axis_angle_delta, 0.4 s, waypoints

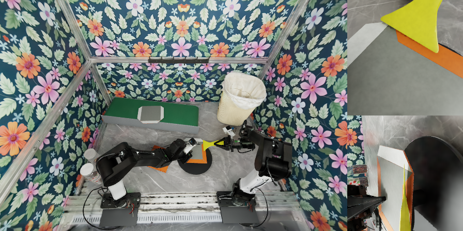R 272 -232 116, 21 87 -45, 1 -47 -89, 7. L 238 -77 89, 41 -69 -60, -86 -51 0, 0. Camera -146 42 898, 64 -2 -77, -2 -100 1

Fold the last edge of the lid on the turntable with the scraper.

right position: -4.8 0.4 -0.8; rotation: -0.05 0.94 0.33 5.4; gripper: 0.0
left position: -0.3 0.6 -1.1; rotation: 0.76 0.65 0.04 2.5
